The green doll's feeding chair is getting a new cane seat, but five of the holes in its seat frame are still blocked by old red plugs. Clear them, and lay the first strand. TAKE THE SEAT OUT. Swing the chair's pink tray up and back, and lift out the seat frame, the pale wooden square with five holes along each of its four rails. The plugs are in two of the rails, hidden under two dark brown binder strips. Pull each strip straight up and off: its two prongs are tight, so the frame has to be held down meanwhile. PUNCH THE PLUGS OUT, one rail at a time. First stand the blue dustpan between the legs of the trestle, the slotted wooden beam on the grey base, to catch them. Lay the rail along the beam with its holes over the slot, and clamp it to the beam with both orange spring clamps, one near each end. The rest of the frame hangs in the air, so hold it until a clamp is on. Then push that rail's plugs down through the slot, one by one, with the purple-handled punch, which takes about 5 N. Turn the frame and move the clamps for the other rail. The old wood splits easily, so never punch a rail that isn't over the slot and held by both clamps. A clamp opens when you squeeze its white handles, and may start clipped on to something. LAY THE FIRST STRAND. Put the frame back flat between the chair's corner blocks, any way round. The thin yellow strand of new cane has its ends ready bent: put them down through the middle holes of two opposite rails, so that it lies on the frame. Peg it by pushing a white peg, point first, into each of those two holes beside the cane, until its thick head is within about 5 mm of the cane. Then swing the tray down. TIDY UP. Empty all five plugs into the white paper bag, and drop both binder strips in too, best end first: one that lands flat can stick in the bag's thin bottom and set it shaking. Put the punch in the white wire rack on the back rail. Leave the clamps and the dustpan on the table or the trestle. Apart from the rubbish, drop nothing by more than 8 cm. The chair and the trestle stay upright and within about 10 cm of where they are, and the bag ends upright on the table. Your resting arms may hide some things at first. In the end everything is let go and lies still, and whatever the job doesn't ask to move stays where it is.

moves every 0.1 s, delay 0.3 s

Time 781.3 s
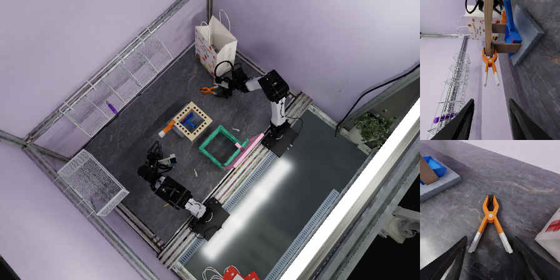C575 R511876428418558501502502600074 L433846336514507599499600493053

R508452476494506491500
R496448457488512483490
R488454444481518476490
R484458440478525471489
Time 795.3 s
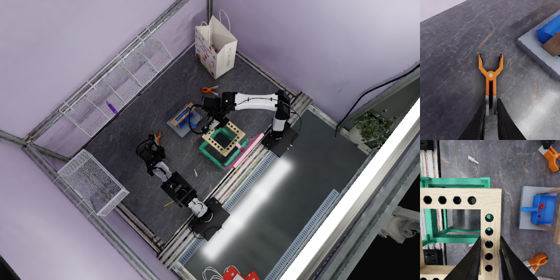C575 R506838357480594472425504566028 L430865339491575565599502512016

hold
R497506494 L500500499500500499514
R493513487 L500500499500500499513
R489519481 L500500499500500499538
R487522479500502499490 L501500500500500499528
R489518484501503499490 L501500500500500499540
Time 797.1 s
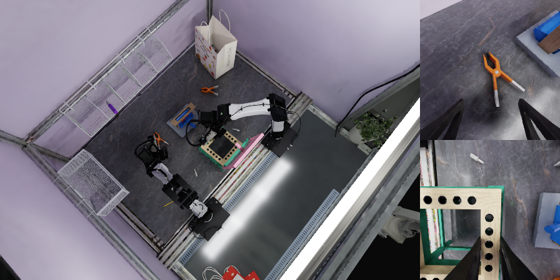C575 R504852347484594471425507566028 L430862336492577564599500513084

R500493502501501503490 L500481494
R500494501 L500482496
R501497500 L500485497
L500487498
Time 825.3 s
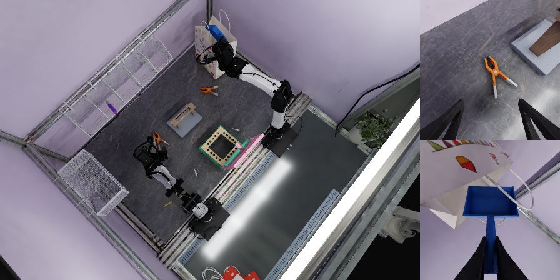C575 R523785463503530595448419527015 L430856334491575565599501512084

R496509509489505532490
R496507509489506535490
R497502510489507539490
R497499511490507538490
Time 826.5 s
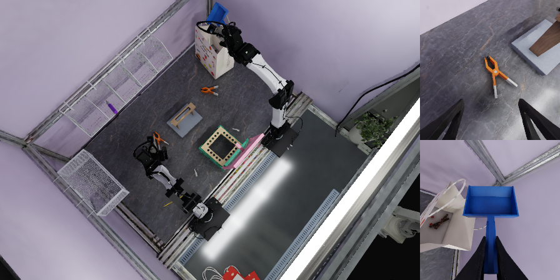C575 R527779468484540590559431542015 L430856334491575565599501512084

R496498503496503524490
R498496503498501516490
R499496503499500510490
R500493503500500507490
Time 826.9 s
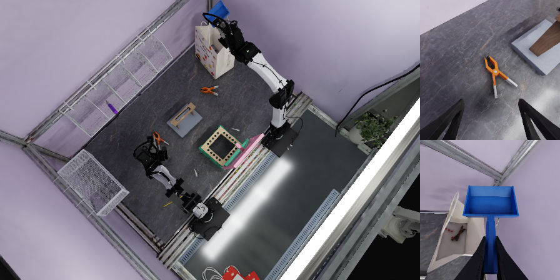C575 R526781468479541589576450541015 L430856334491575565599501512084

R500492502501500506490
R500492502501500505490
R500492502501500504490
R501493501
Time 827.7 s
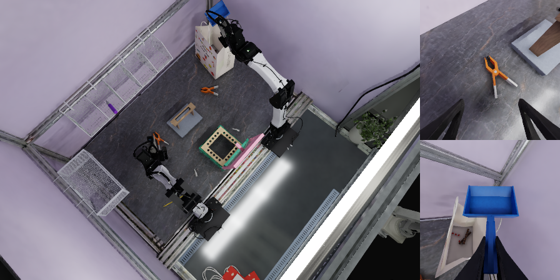C575 R525782469476541588581458541015 L430856334491575565599501512084

hold
hold
R500503500
R500502500
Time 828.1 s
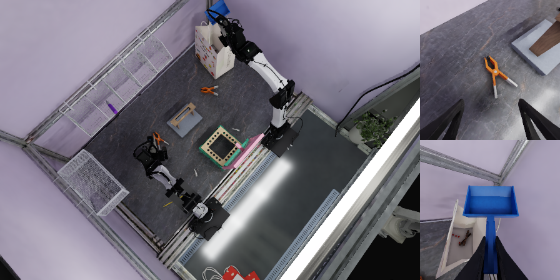C575 R525780469476539589581458541015 L430856334491575565599501512084

R500502500
R500502500
R500502500
R500502500
R500502500
R500502500
R500502500
R500502500
R500502500
R500502500
R506503486498500500490 L489501491500493498484
R511505473496501501490 L479502483499486496484
R524506455492503503490 L470504468499474493471
R530504442491505505490 L467506458498465491480
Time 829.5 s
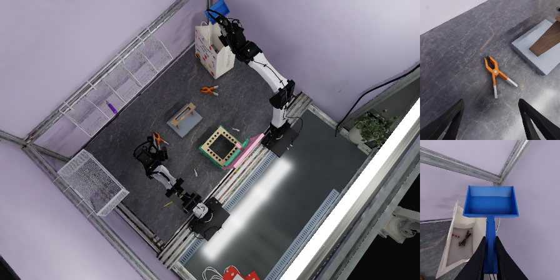C575 R525780469476539589581458541015 L430856334491575565599501512078

R536508434489507506490 L486504451497459490484
R539515433487508505490 L503495451497456492494
R538534436484509505490 L516486450498453494494
R536550439482510504490 L519484450498451496500
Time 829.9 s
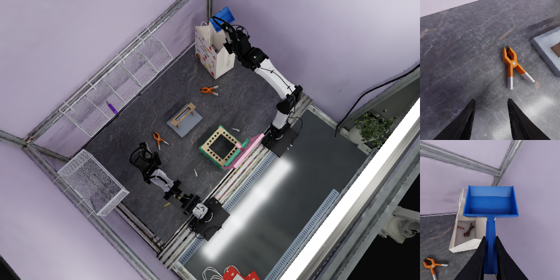C575 R534779449475544586584466542015 L423861321479581555589493545046

R532567444480511503490 L523489447497450495500
R529573449480512503490 L527496442496449493500
R522580463481512504490 L529500438495448491495
R517585475483512504490 L531501435494448491495
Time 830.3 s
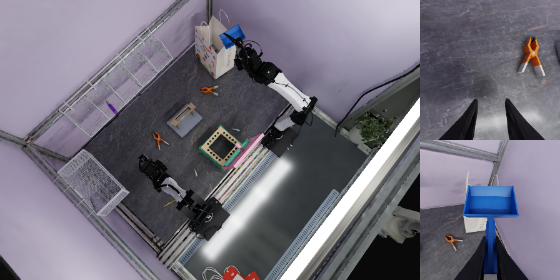C575 R543788430476553581588477541015 L429856310463583542566491575042

R510588489485512505490 L533502432493447490494
R502587496487510507490 L536503430492447490500
R496583500488509509490 L538504428491448490500
R494579502490508510490 L540505427490449490500
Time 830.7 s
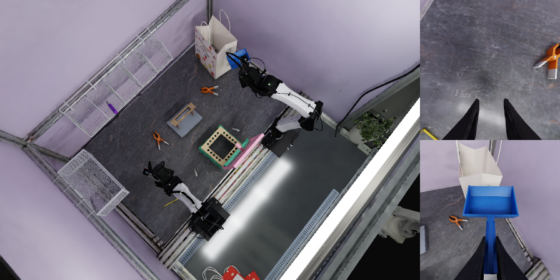C575 R550818418483568571593486535015 L438854294455588518519489598035

R492568503492507510490 L537505432490454491500
R490563503493506509490 L533503439490460493500
R491553503495505507490 L526502452491470495500
R493546503496503506490 L520501462492478497500
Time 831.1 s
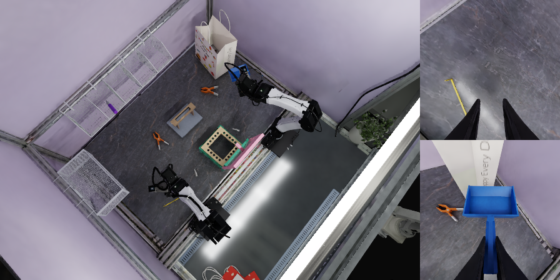C575 R551841417485574565595494529015 L445855281460592498478493597034

R495540502498502504490 L514500472493486498500
R496537502499502503490 L510499479493492499500
R497532501 L507499483494495500500
R499527500 L505498485494497500500
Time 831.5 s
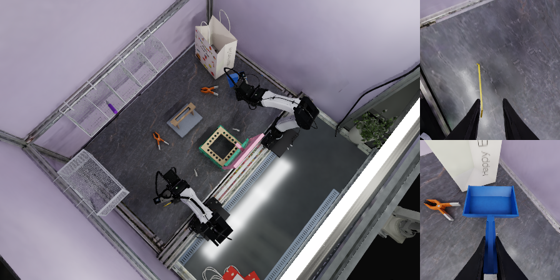C575 R549856417483576563596500526015 L449855272467593486456498590034

R500522500 L504498486494497500500
R501521499 L504498486494498500500
R502521498 L503498488495499500500
R503521498498500498490 L502499492497499500500
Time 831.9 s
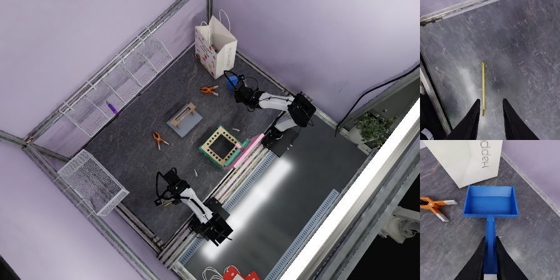C575 R548862418481575563597502525015 L450855271467593484454499589034

R504520497497500498490 L502500495
R505520497497500497490 L501501497
R506517497497500497490
R506516496497500497490
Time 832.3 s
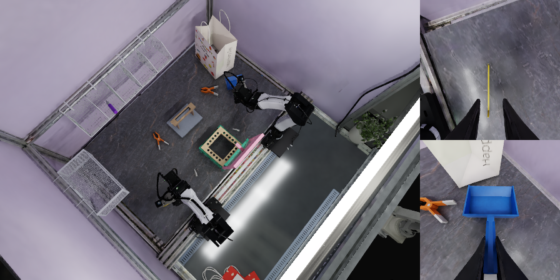C575 R547865418480574564597503526015 L451855269467592480453502588034

R507514496497500496490
R507514496497500496490
R507514496497500496490
R507513496497501496490
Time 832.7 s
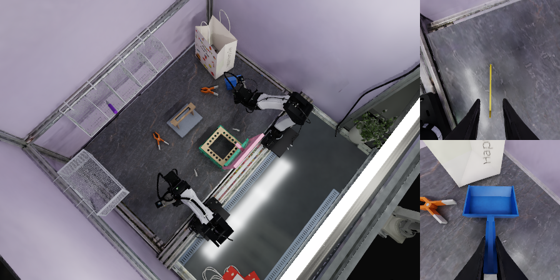C575 R546866418480574564597504526015 L451855268467592480452502588034

R507512496498500496490
R505507497498500497490
R503504498
hold
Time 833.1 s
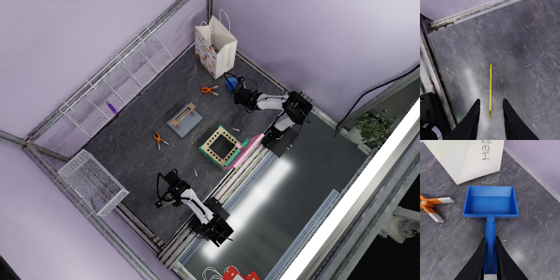C575 R547869418481576563597503526015 L451855268467592480452503588034

hold
hold
hold
hold
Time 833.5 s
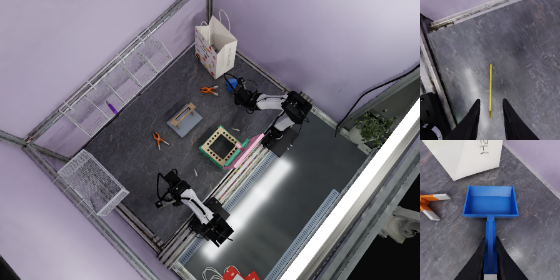C575 R548870417482576562597502526015 L451855268467592480452503588034

hold
hold
R499498501
R499498501
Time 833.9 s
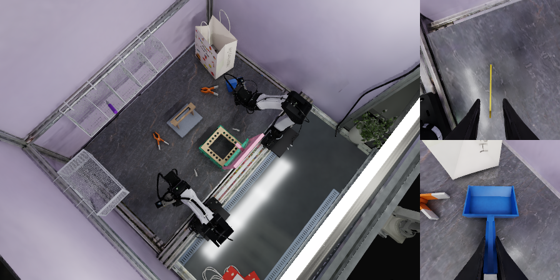C575 R549870417483577562597501526015 L451855268467592480452503588034

R499498501501500501514 L495511497500500500492
R499498501501500501507 L489523494500500500492
R499498501501500501525 L485531493500501500492
R499498501501500501516 L482532497
R499498501501500501511 L482524503502504502500
R499498501 L483518507503504503500
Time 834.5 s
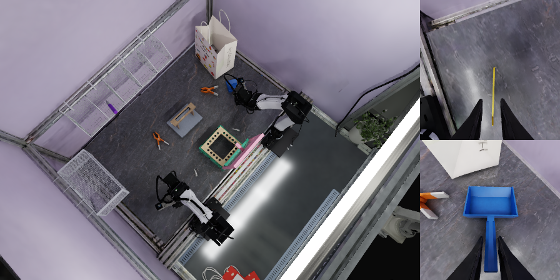C575 R549870417483577562597501526035 L449863264470592476449506586024

R500488494 L487509509503504503500
R501477488 L490504508503503503500
R503466484 L494501506502502502500
R504464484 L496501504
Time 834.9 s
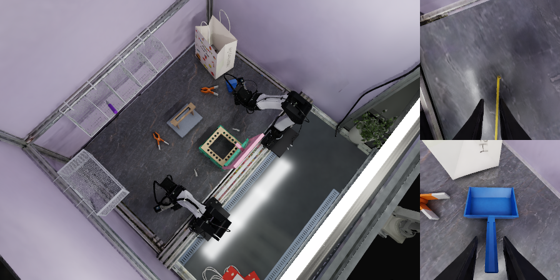C575 R548870417482577562597502525040 L446868263469592477451505587023

R509472485499501497500 L498501503
R512481486498502495500 L498501503
R512487487497502494500 L499501502
R510488490498501495500 L499501502
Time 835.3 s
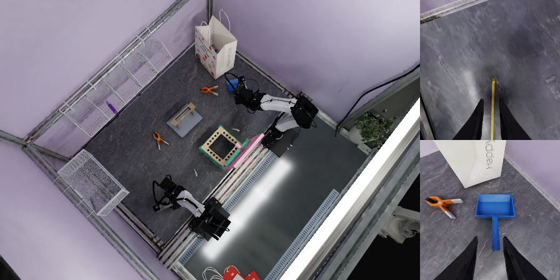C575 R547857414478574564596506527040 L445868264467592479451503587023

R509489492498501496500
R508490493499501497500
R506491494
R504491495
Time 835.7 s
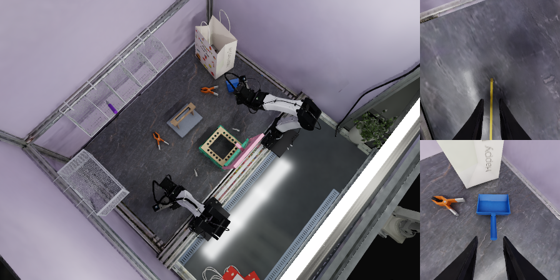C575 R549853411480575563596504526040 L445869265467592479452503588023

R504490495
R504489495
R504492496
R504495497
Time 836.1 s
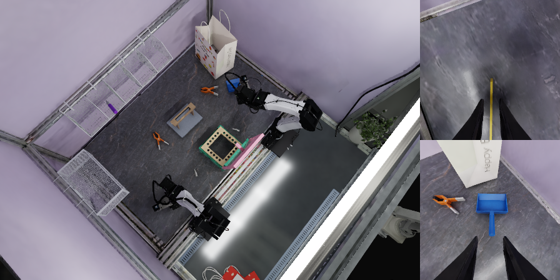C575 R549851410481576562597503526040 L445869265468592479452503588023

R503497498
R503498498
R502497498
R501497499
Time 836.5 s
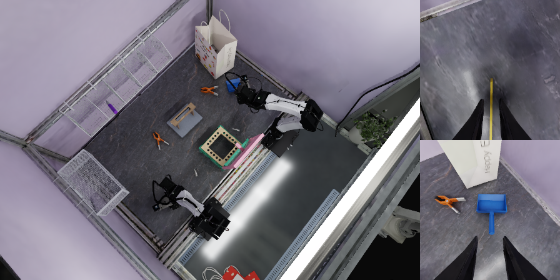C575 R550850410481576562597503526040 L445869265468592479452503588023

R501497500
hold
hold
hold
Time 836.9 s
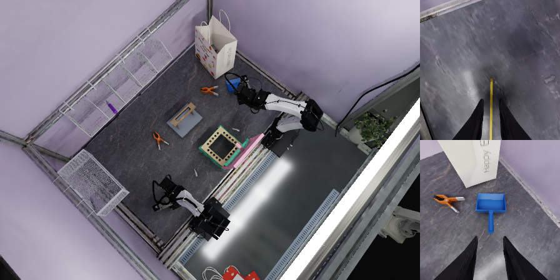C575 R550849409482576562597502526040 L445869265468592479452503588023

L500502500
L500504500
L500506500
L500507500
L501509499
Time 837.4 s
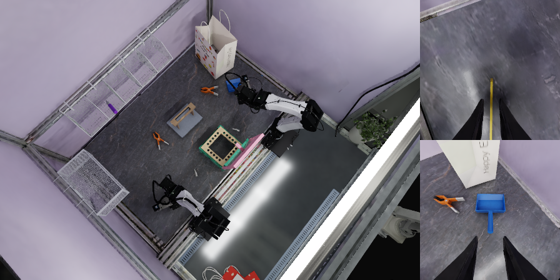C575 R550849409483576562597501525040 L445869265468592479452503588023

L502510498
L503511497
L503511498
L503511498
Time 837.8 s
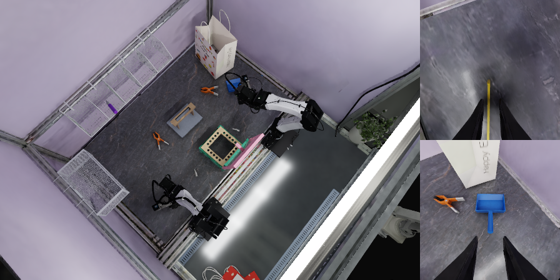C575 R550849409483576562597501525040 L444870265467592480452502588023

L500500500500500500500
L500500500
hold
hold
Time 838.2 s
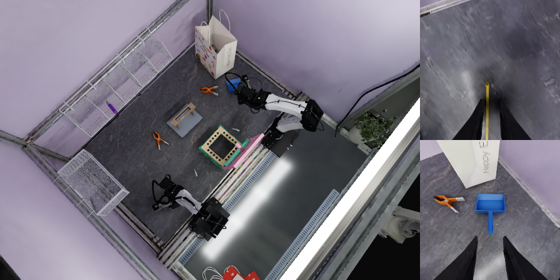C575 R550849409483576562597501525040 L443871266466592480452501588023

L502502498
L504503496
L504503496500500500493
L504503496500500500493
L504503496
L503503496
L503503496
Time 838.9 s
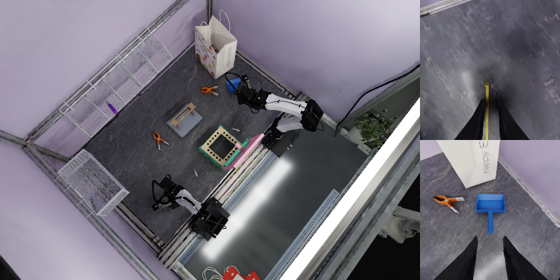C575 R550849409483576562597501525040 L444871266466592480452502588017

L503503496
L504503496500500499494
L504503497499500499494
L503503498
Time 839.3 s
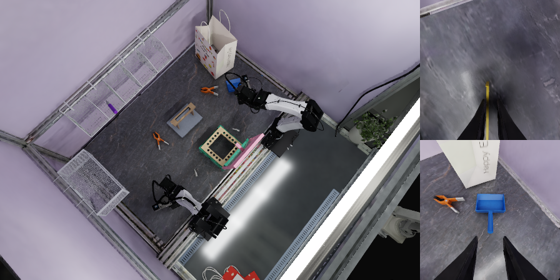C575 R550849409483576562597501525040 L443870266465592480452501588017

L503503499
L503503499
L503503499
L502503499500500498489
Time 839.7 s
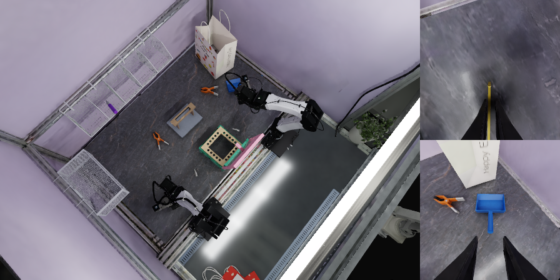C575 R550849409482576562597502525040 L444871265465592480452501588012

L503503499500500498489
L502503500
L502503500
L502503500
L502503500
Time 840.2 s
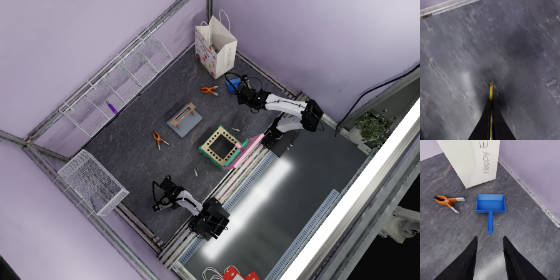C575 R550849409482576562597502525040 L444871265465592480452501588002

L503503500
L503503500
R493494492496499509500 L503490500
R486488484493498517500 L503478500
R477478474488496528500 L504464508504501500499
R470473466484494535500 L502452516508501503499
R465471461480491538500 L506449534519503505499
R463471458478489539500 L514451548527505505499
R461471455476486538496 L519453558534507504499
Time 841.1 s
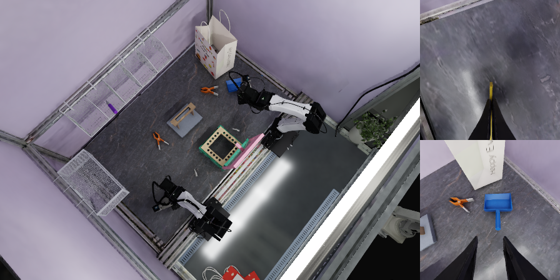C575 R545843404465574557593524527040 L444863266464592484453497588002

R460471453474484538500 L520453563537508503499
R459472451473480536500 L518450567540509502499
R459471450473478535500 L516447570541511502499
R459467448473474534500 L514442574543513502499
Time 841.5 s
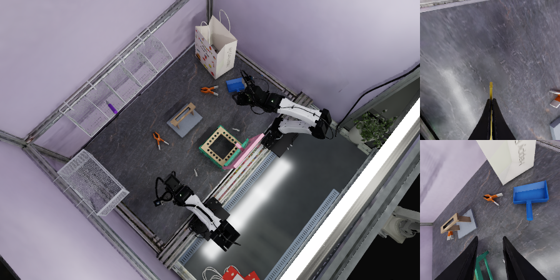C575 R533832393432562539573563527037 L449849280459590515462468587002

R459462447474471533500 L514437578545516502499
R459457446475468532500 L514433580545518503499
R460455445477465530500 L514429581545521503499
R462454444479462527494 L515427580545523503499
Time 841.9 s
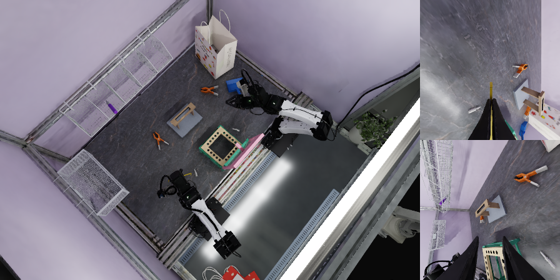C575 R520824379410542511543588520037 L456838297465579550472440575002

R466453444482461526494 L516426579544525503499
R474455450486465522500 L519426578542528503499
R481454457490469520500 L522423576542530504499
R489457468495476517500 L523420572541531505499
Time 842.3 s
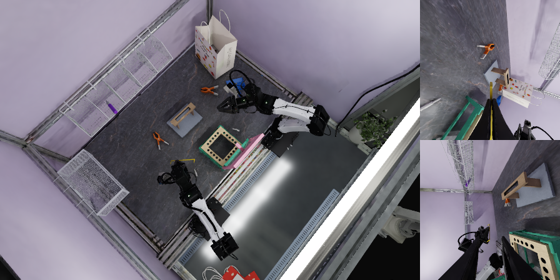C575 R507814365405517475516598506032 L460824316478555580483417553002

R494464476498482514500 L523412568542531507499
R499477483499488509500 L521413557538528508499
R501486488500492506500 L520420545534524508499
R501491492500494504500 L518433530527519507499
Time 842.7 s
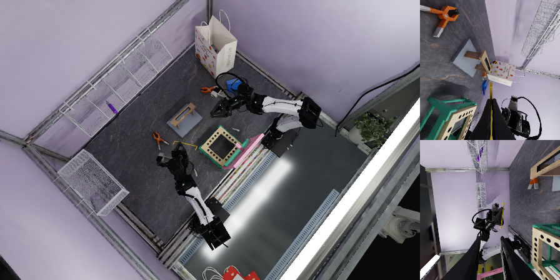C575 R501805356412501453502600499032 L464817336503533595490406533002

R501493494501496503500 L516445520521514506499
R500494495501496502500 L512457511516509505499
R500495495501497502500 L510464507513506505499
R500496496501497502500 L507469505510504504499
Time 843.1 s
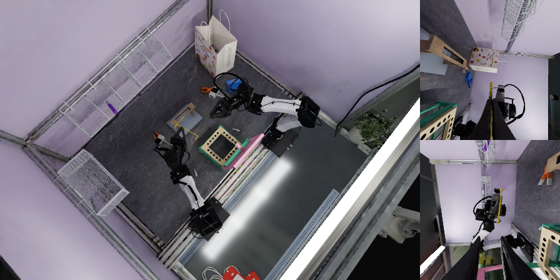C575 R501802354414498449498600498032 L467805347520513597496401514002

R501499497 L506473505509504504499
L505474505508503503499
L505474505508503503499
L504477504507502503499
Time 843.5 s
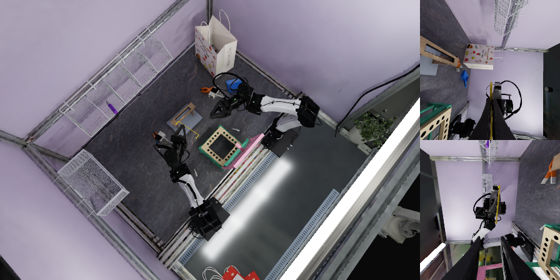C575 R501801353415497447497600499032 L468802347522509597498401510002

L503485502505501502499
L501495501
hold
hold
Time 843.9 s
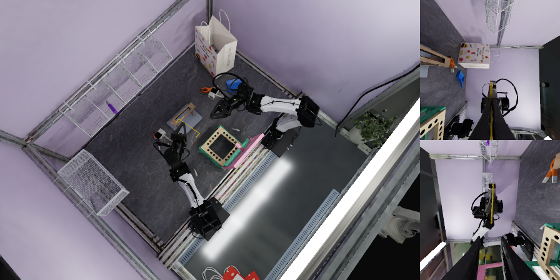C575 R501801353416497446496600499032 L470796348525503597501400503002

L499502500
L500502500
L499502500
L499502500
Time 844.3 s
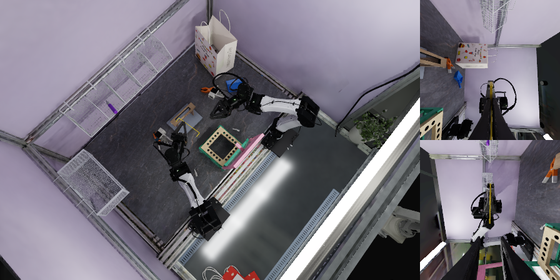C575 R501801353416497446496600499032 L470796348525502597501400502002

L500502500
L499502500
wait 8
R488500492499501499500
R477500485
R466499478
R463496481499503500500
R470494489499504501500
R474493493499505501500
R477493495499504501500
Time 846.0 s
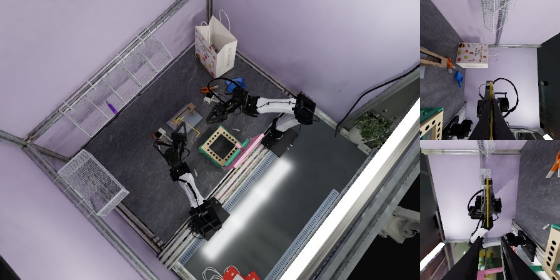C575 R494803345418499443499600498032 L470796348525503597500400503002

R478494494499504501500
R482495495498503501500
R485496497498503501500
R487495498
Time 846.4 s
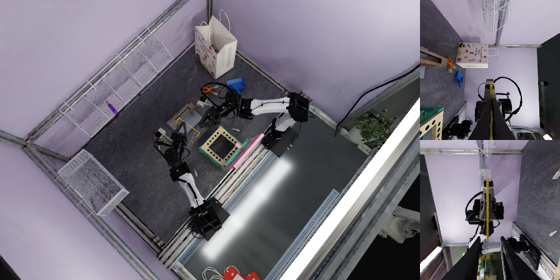C575 R487802341417498445499600499032 L470796348525503597500400503002

R487494497
R489494497
R489494497
R489495498
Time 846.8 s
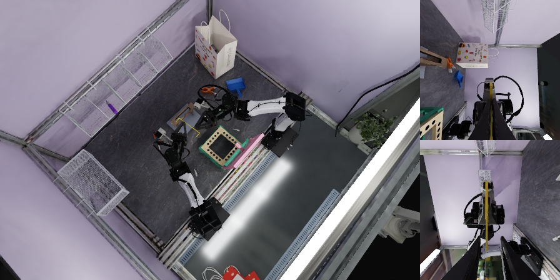C575 R483802340416498446498600499032 L470796348525503597500400503002

R489495498
R492496499498501500489
R494497500498501500489
R496497500498501500495
